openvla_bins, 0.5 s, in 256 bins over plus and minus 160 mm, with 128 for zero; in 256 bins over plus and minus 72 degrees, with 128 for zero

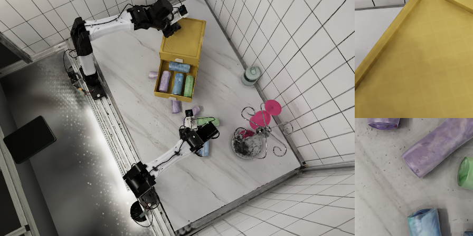R 57 60 1268, -9 -20 98, 99 -16 5, 57. L 4 -422 1286, 64 -9 77, 38 90 -21, 0. Camera 1391, 0 -23 -97

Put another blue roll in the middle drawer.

140 171 156 127 132 118 159 128 128 128 128 128 128 0
